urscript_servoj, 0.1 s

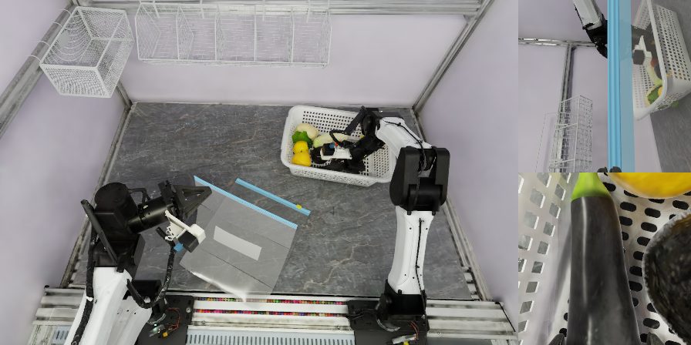R joints 0 137 111 -68 -29 -96, 445 -218 23, -5 49 -87, 100 10 -1, 49. L joints 2 36 26 2 61 94, 217 160 266, 49 -87 -8, -9 4 -99, 3. Camera -87 29 845, 53 1 -85, 3 -100 0
servoj([0.0065, 2.3896, 1.9351, -1.1818, -0.5032, -1.6765]) # right
rq_move(125) # right
servoj([0.0297, 0.6353, 0.4503, 0.0404, 1.0684, 1.6395]) # left
rq_move(248) # left

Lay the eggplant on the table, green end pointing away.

servoj([0.0105, 2.3987, 1.9377, -1.1830, -0.5046, -1.6743]) # right
rq_move(124) # right
rq_move(255) # left
